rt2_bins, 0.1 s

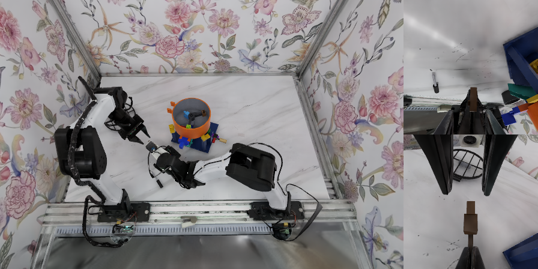R 237 178 86, 73 56 -39, 67 -69 26, 4. L 269 231 131, -17 -46 -87, 67 -70 24, 33. Camera -159 4 903, 50 -1 -87, -1 -100 0

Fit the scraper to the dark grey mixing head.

0 128 128 128 128 128 128 255 127 126 124 128 128 128 165
